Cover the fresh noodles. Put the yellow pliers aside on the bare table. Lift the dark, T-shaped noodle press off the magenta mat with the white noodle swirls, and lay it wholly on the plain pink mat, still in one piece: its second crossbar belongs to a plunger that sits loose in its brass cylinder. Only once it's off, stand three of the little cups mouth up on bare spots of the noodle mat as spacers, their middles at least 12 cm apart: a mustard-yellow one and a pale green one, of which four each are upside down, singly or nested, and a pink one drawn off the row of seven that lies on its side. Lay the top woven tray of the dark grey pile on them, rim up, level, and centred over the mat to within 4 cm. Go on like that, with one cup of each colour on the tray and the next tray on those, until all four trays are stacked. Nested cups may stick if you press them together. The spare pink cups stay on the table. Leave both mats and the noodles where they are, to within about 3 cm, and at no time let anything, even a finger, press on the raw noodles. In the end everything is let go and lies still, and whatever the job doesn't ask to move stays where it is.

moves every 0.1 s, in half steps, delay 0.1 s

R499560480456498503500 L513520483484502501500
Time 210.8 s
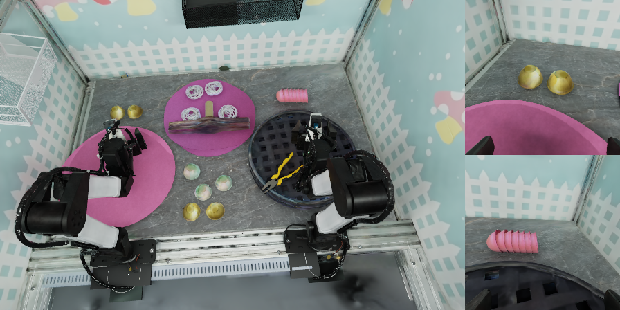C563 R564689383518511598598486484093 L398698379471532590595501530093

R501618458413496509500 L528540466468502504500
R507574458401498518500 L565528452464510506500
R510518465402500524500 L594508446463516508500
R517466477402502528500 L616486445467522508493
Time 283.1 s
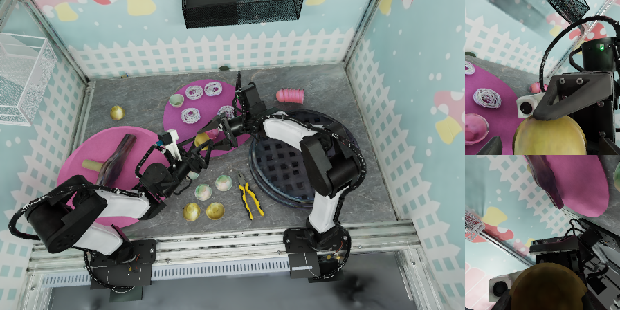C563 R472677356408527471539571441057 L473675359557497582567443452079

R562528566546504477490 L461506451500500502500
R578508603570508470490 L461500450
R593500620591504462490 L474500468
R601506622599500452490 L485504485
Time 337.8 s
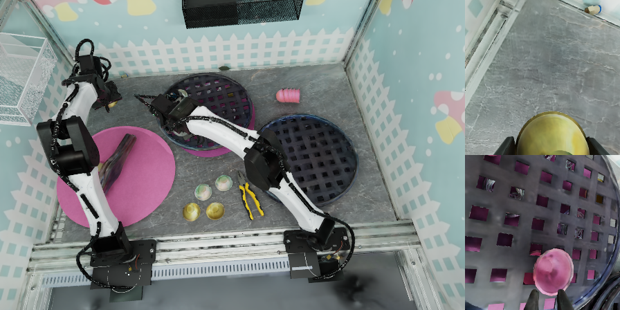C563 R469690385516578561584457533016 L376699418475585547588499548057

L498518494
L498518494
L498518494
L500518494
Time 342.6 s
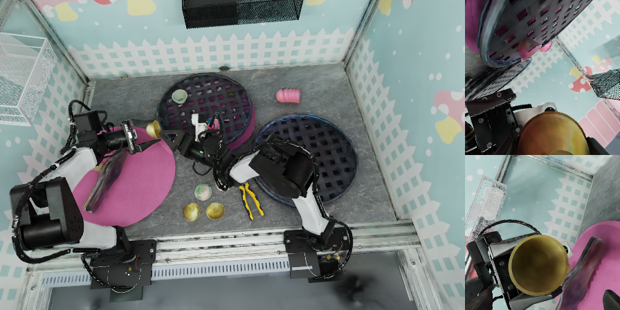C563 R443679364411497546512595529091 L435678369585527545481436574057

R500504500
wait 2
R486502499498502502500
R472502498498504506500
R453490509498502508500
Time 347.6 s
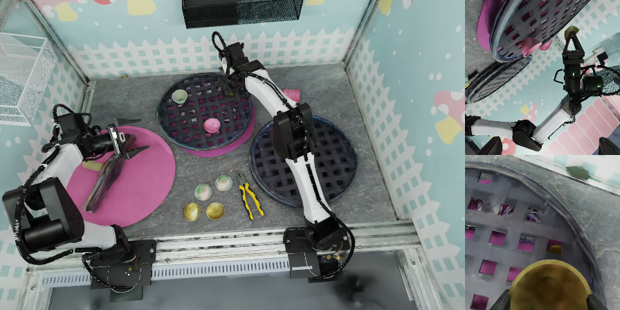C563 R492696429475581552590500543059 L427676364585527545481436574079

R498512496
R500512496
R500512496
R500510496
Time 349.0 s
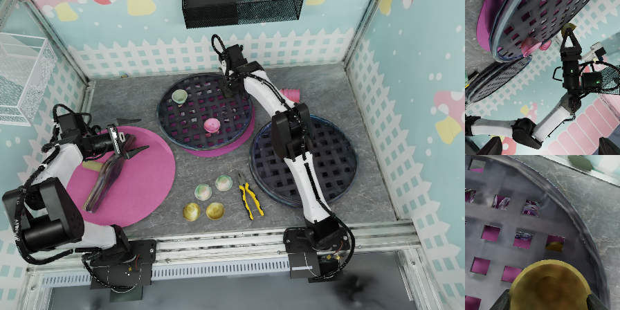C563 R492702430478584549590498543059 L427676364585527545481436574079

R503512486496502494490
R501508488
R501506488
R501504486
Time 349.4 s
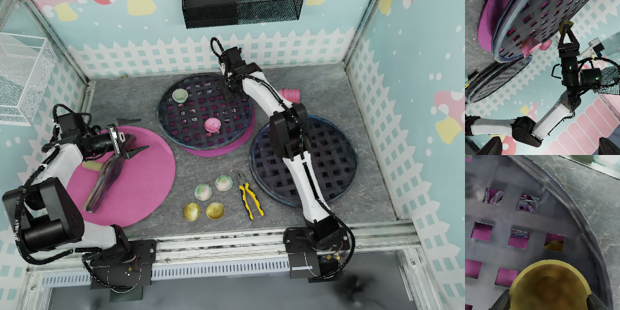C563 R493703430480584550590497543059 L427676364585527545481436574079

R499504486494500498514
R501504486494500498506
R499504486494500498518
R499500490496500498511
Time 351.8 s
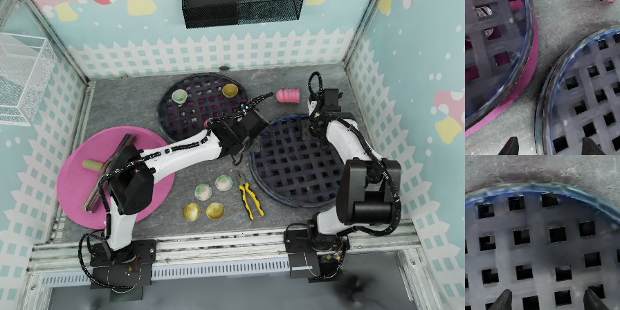C563 R569699375502589545600498499058 L514695369522580556597486481052

R621484423510510501495 L509520517516500531500
R623488421508512500500 L493516516513496521500
R609490427506512500500 L481518509507496516500
R596490436506510500500 L484518507507496512500
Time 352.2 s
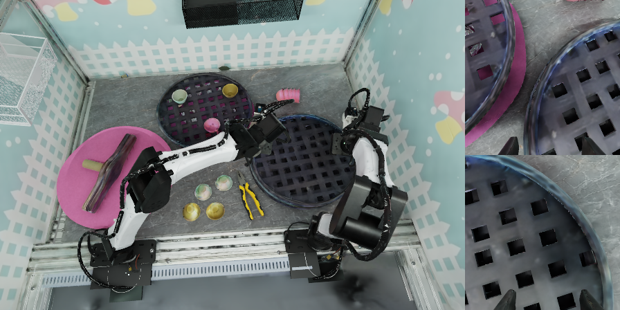C563 R592699361509589545599499484053 L517695371517578560598496478052

R569488452506506500500 L488518507505496510500
R550488463508504500500 L488518507505496510500
R523488481506498500500 L490518505503496508500
R504488494506496502500 L492518503502496506500
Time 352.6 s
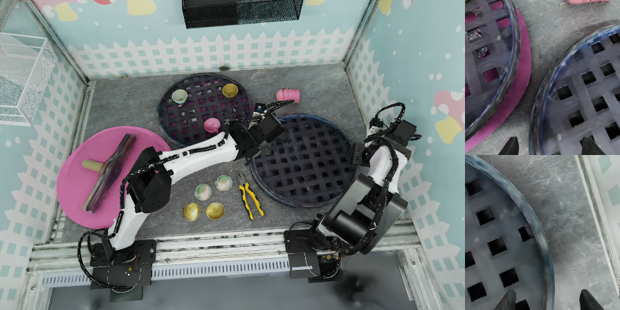C563 R604700354513589545597498476053 L516695372514577562598499480052

R494490502506494502500 L496516500
R494488504506494502500 L496512500
R494488504506496502500 L498506498
R494488504506496502500
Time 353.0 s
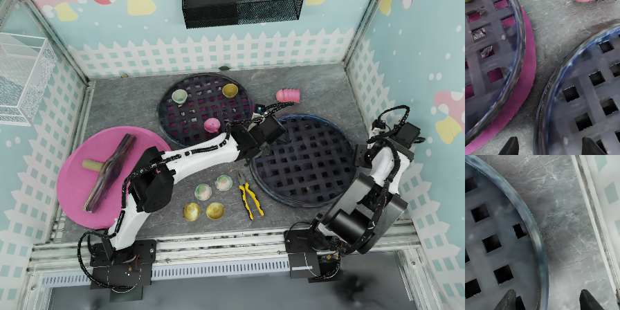C563 R603700353511588545597499477053 L515697372511578562598501480052

R496488504506496500500
R498490504
R502490502
R504492502
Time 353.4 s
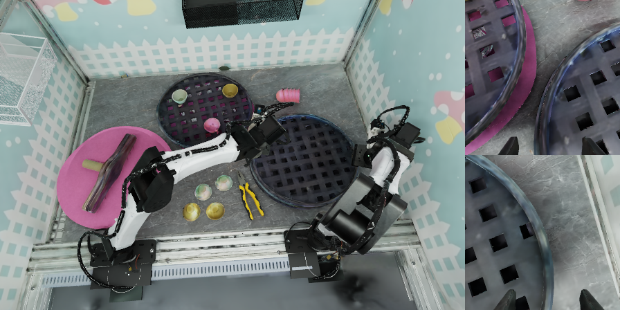C563 R602699354510588547598500479053 L515697372511578562598501481052

R504494500
R502496500
hold
hold
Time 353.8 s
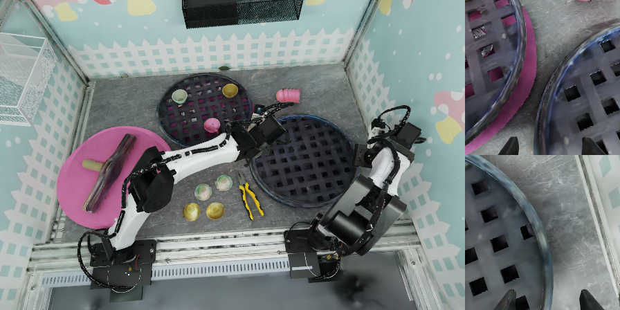C563 R603698354510587548598500479053 L515697372511578562598501481052

hold
hold
R505510508502498496500 L497520488486500503500
R509520515506496494500 L495538476472496504500
R505540512504494496500 L499552480468496504500
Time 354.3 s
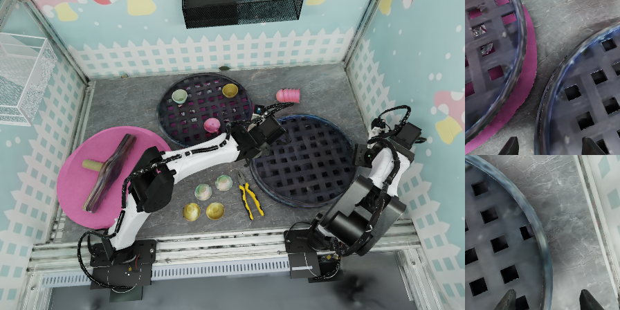C563 R603698355511587549598499480053 L514699371510580559598501482052

R498560506500494500500 L507552486472496500500
R496560502 L502542492480498501500
R498550502498498502500 L498530496488498499500
R500534504 L498516500492498498500
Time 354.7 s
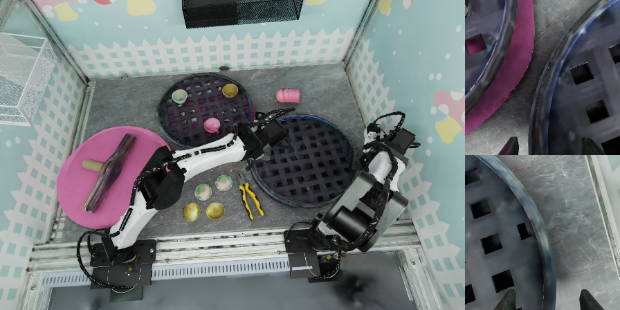C563 R602706354509587548598500482053 L515709369507586550598502483052

R500528504 L500510500
R498522502 L500508500
R498518502 L498508500
R498514504 L500504502
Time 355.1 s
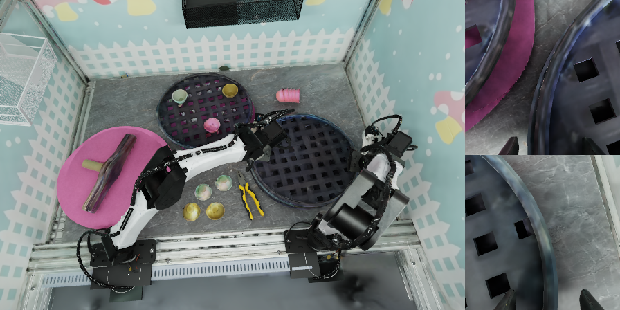C563 R603708354510587549598499482053 L515709368507587549599502483052

R498514502
R496516502498500504482 L498502502498500500484
R496516502496500504482 L498502502498500500484
R496514502498500504477 L498502502498500500478
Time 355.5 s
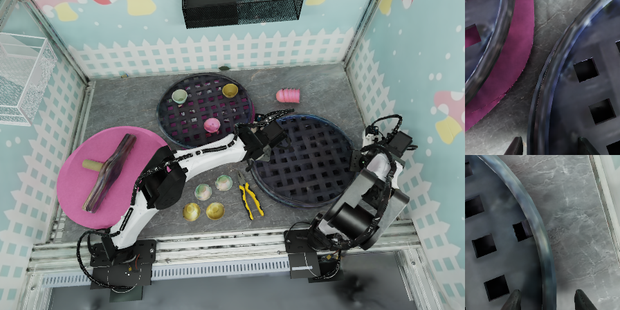C563 R603709354510587548598499482036 L515709368507587549599501483036

R498506500498500502486 L500500504498500500485
R500502500500500500479 L500500502498500500479
R500502500500500500486 L500500500498502500486
R494504496496500502492 L500502496498502502492
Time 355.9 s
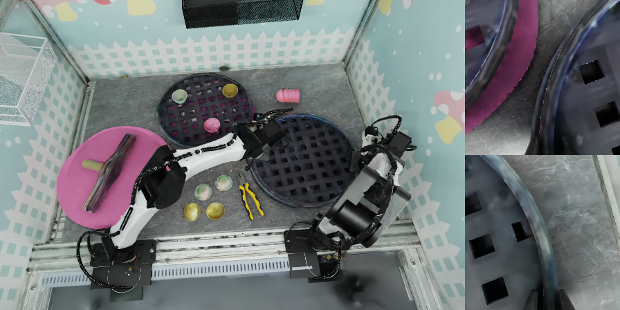C563 R603709354509587548598500482018 L514710369507587548599501484017

R491506491494500504492 L498504494496502504492
R493494492496500504492 L498490494498502504492
R494480494 L498478494
R496470496498500502490 L502468498498502500490
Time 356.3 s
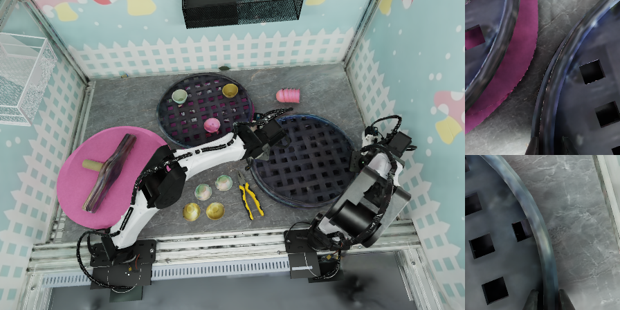C563 R603709354509587548598500482018 L514709369506588548599502484017

R500458500 L506458500500502498490
R502460504 L508464502
R504464504 L508470504
R502472502 L506478502
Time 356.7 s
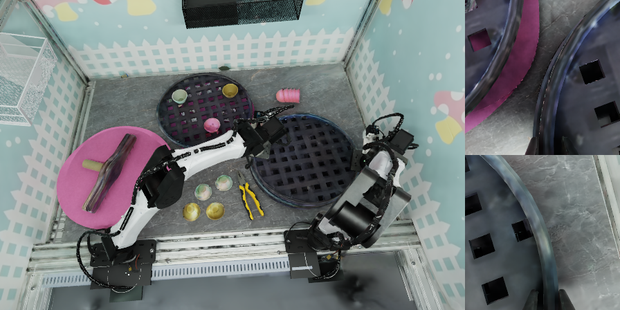C563 R603707354508588546598500482018 L514707369506588547599502484017

R500476502 L506480502
R500474504 L506480502
R500474506 L506480502
R500476506 L506480504
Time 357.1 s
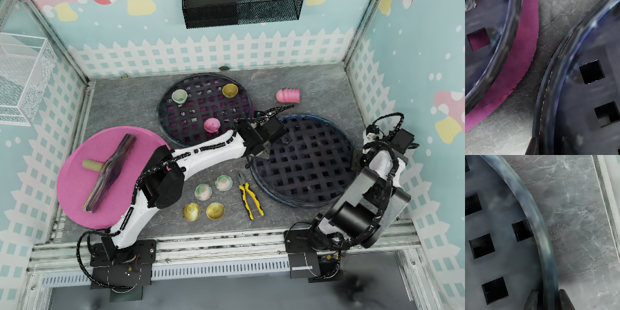C563 R603707354509588546598500481018 L514706368506588546599501484017

R498484504 L504482502
R496492504 L500486500
R494498502 L500490500
R494498502 L498490500
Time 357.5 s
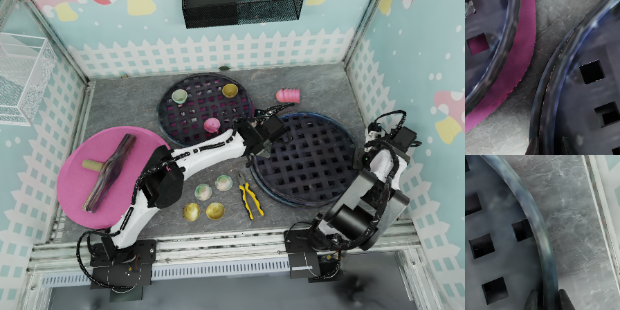C563 R603704354510588546598499481018 L515705369507588547599500484017

R494500502 L498492500
R496500502 L498492502
R496500502 L498492502
R496500502 L498492502
R496498502 L498492502
R496498504 L498492502
R498500502 L500494502
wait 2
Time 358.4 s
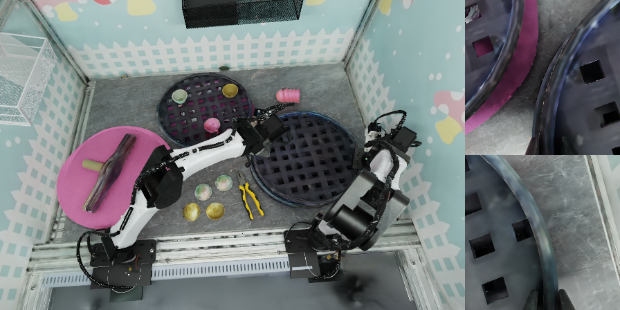C563 R603704354509588547598500481018 L514704369507588548599501484017

hold
R491488489496502504490 L491486491496502506490
R483474477489504509490 L479472483491502511490
R490432493496510504490 L490428499498504502490
R499398514502514496490 L503400518504504492490
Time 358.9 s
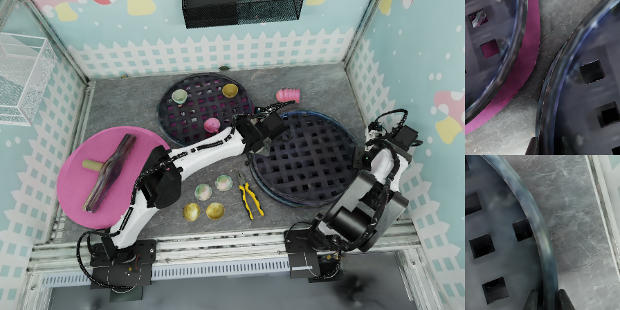C563 R602699353508588546598501480018 L513699369506588548599502483017

R465416540502512496490 L468420534504504492490
R432452556500510496490 L434454538500502494490
R406496558494508500490 L404494536492500498490
R404510558492508498490 L403512538490502497490
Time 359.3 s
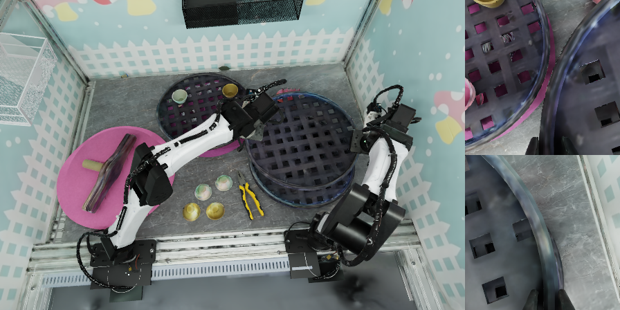C563 R591687363507586550599502483018 L502686377505586551599503486017

R412508563494508494490 L413518547492504496490
R413504573498508492490 L413520551494504494490
R413502581500506492490 L412518555498502492490
R413500583502504492490 L412516557500502492490
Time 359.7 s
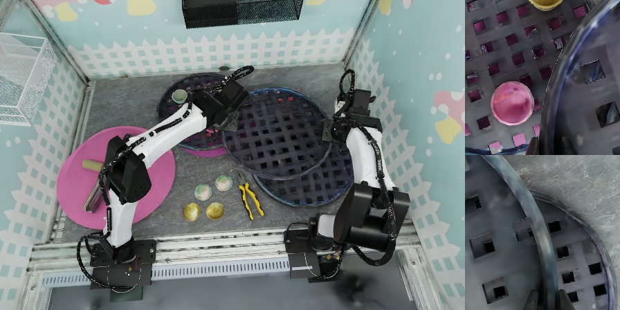C563 R572689372505589546599503485018 L482687384503588548599503488017

R413498585505502490490 L412512559500502494490
R412496587505502490490 L412510561500502494490
R410496587505502490490 L410510561500502494490
R406498586505500488490 L408512558500502494490
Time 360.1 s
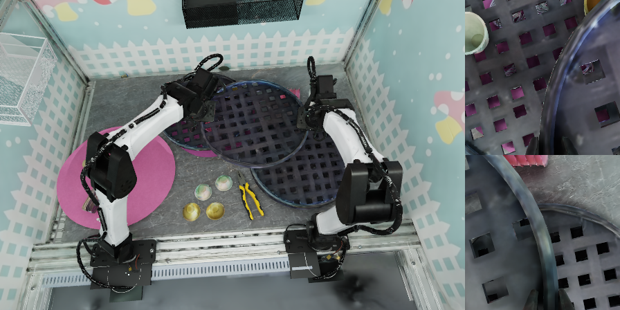C563 R554688385503589545599503489018 L464687393501588548600503491017

R407500580505500488490 L406512556500502494490
R407502578505500488490 L406514556500502494490
R409502579503498488490 L406514556500502494490
R409502579503498486490 L406514558500502494490
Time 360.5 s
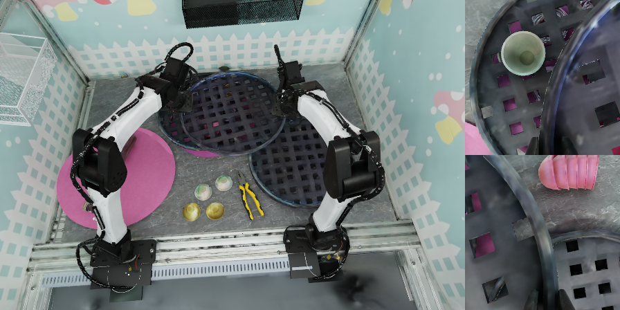C563 R535688397501589545600503492018 L446687402500588547600503495017

R406500586507498488490 L408510568502502492490
R404496594513498491490 L411508579506500492490
R429514580511500489490 L436528568504502492490
R452532559509502489490 L457552551500502492490
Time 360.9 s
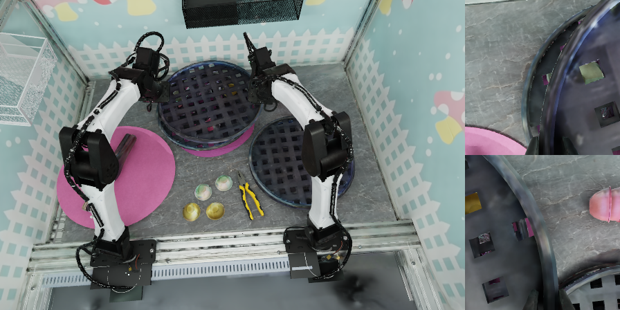C563 R517687410498588547600504497018 L427685411496586550600504500017

R486544533505504488490 L488566531499504490490
R505546520505504486490 L509570521499504490490
R513540519507504486490 L515562517499504490490
R513540519509502487490 L515558515498502492490
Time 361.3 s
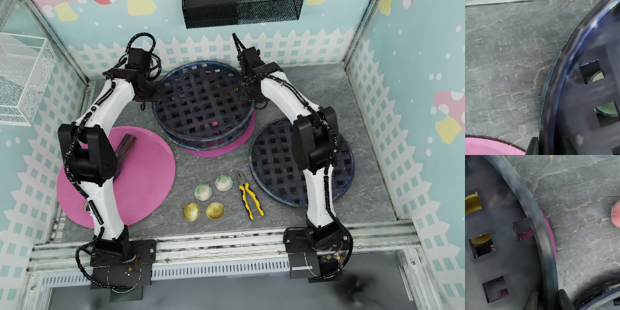C563 R514692411498589545600504497018 L424690413497587549600503500017

R511536519509502487490 L513554513498502492490
R513536517507502486490 L513554511498502492490
R513528517507502486514 L513548511497502492514
R513524519509502487500 L513542511498502492500
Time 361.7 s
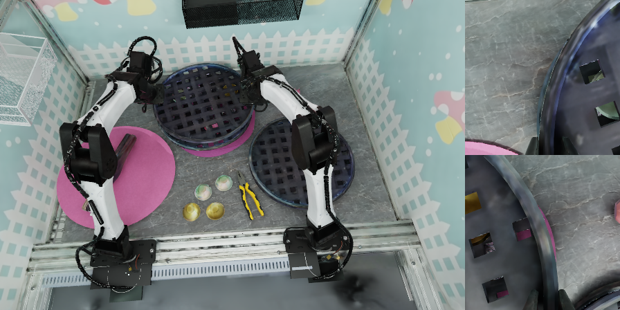C563 R514694411498589545600504497019 L424692413498587549600503499019

R513522521509502487512 L513540511498502492513
R517524519509504485500 L511542509497500492500
R523528513505504480513 L510546499491498491513
R526530508503504480513 L510550493487498491512
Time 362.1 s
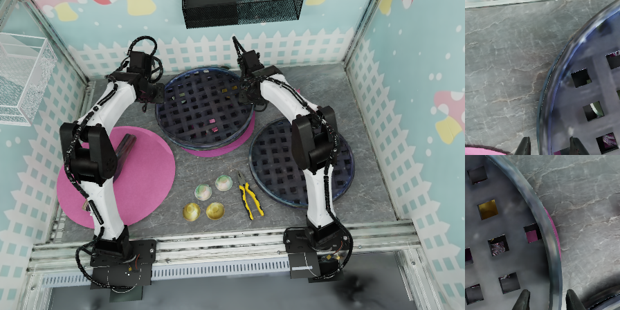C563 R512694411495589546600506498037 L424692414498586551600504497037

R528516502499504478507 L507536486484498493507
R530504500497504478500 L505514482484498493500
R528474506501504480500 L506480492490498493500
R523448515507504482500 L508452504498496492500
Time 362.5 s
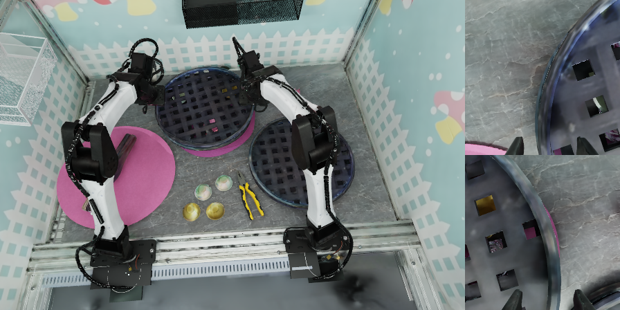C563 R513693410496590544600505498043 L424693413498588547600504497043

R521450519509506483500 L507452510500496492500
R521462517507506482500 L505468508498496492500
R523490511503506480500 L504494500494496494500
R525510510501506480500 L504514498492496494500
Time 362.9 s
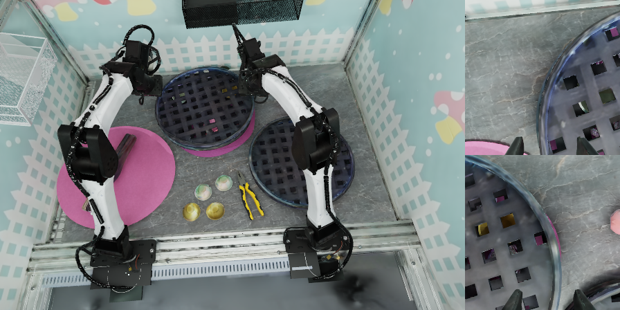C563 R512681413494587548600508499043 L425681415499586552600503497043

R526524508499506480500 L504528496490496493500
R525526510501506480500 L504526498492496494500
R525522512501506480500 L504524500494496494500
R525520512503506480500 L504524502494496494500
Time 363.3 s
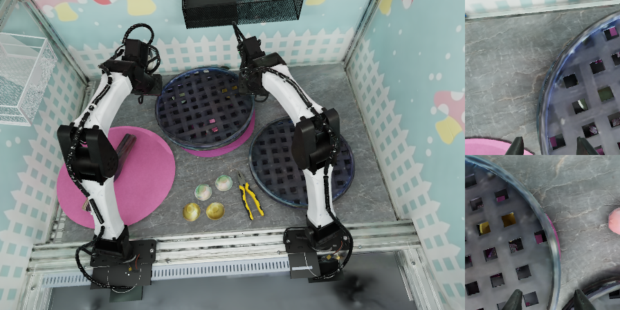C563 R512682412495588547600507499043 L425682414499586550600503497043

R521518511503506482500 L504522502494496494500
R519508509503506486500 L502516502496498496500
R514502507505504490500
R510498505504502494500 L498492502
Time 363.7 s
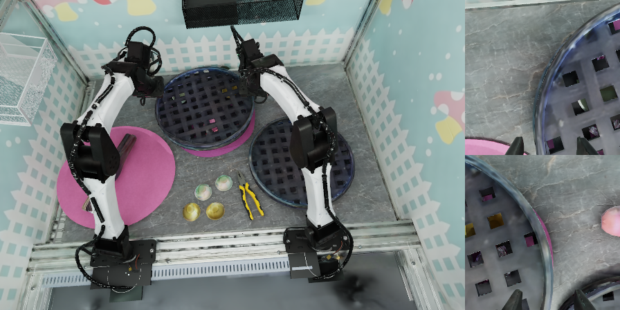C563 R514685413502588547600500497043 L426686414501588547600501498043

R506496502 L498492502
L500492502
L500492502
L500492502
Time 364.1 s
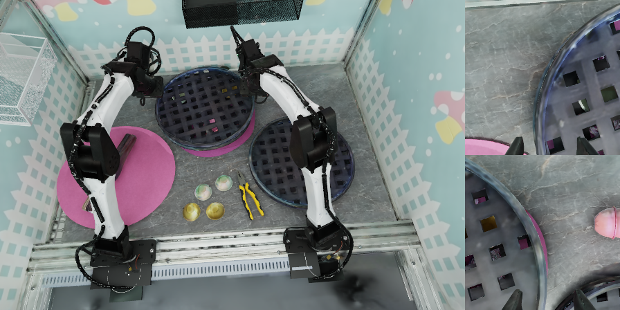C563 R515685414504588548600498496043 L425686415501588547600500498043

R498496500 L500492502
R498494500 L500494500
R498492500 L500494500
R498494500 L500494500
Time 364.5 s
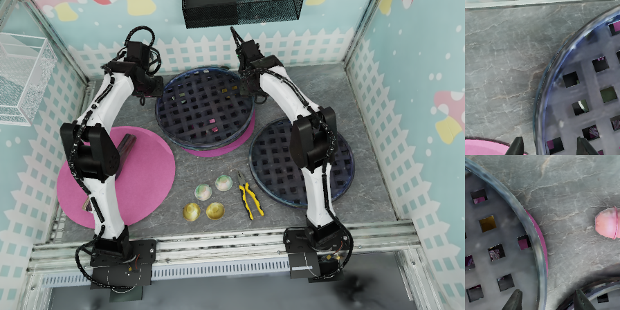C563 R515685414504588548600498496043 L425686415501588548600500498043

R498494500 L500494500
R498494498 L500494500
R498494498 L500494500
R498494498 L500494500
R498494498 L500494500
R498494500 L500496500
R498494500 L500496500
R494496472492510502500 L500496500
R489496445486520503500 L500496500
R468494404478526505509 L500496500
R451490377476528507509 L500496500
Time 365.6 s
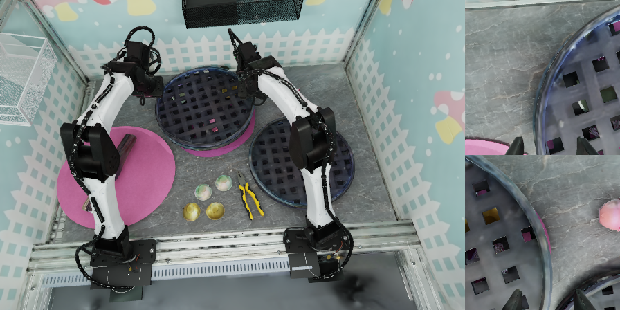C563 R512686408504590544600500493047 L425686415501588548600500498043

R441494354472530506512 L500496500
R438506342468532504507 L500496500
R440516340466534502510 L500496500
R440524338464536500507
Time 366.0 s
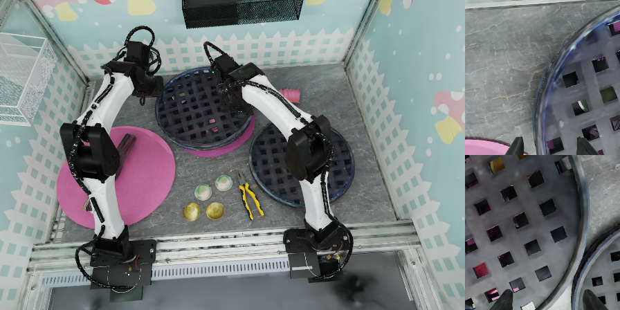C563 R497683386502594533599503485061 L425685415501588548600500498043

R440524338464536502511
R440520338464538502507
R431520345466536506510
R423522353469534508507
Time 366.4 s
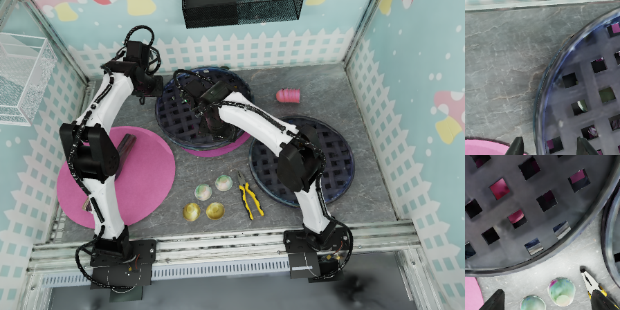C563 R482685361501598519597504474075 L425685415501588548600500498043

R424544365471530508507
R428570373472526504500
R455600393474522496500
R473618412477520491500
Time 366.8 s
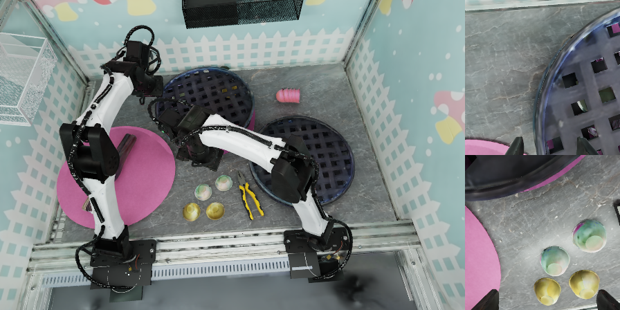C563 R469691339495600507594507467081 L425685415501588548600500498043

R490610441481516487500
R496592462485514485500
R499562482491510487500
R507544490495508490500
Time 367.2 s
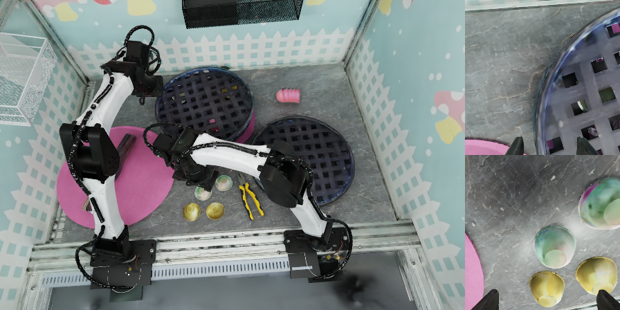C563 R466702331497600501593503463081 L425685415501588548600500498043

R512534495495506488500
R516532495495506488500
R514528495495504488500
R514528495495504488500
